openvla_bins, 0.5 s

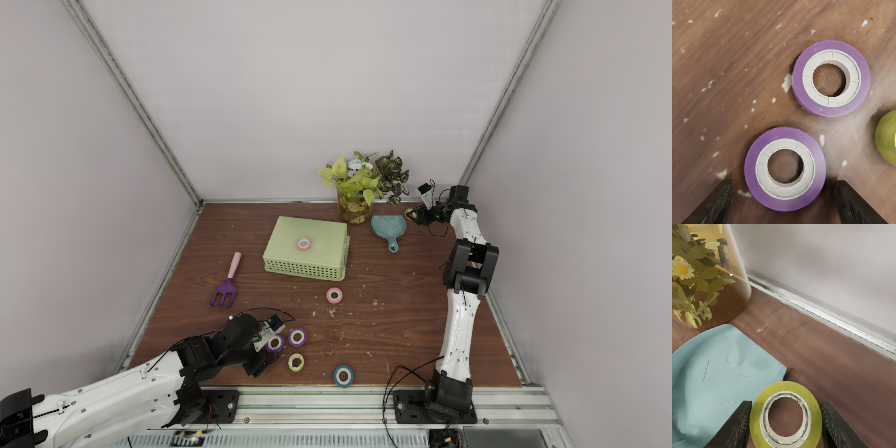R 313 -48 998, -58 -8 81, 77 -39 51, 48. L -199 362 722, 38 33 87, 66 57 -50, 73. Camera 796, -1 -65 -76

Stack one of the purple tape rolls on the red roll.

128 128 128 128 128 128 9 130 128 130 131 130 126 33
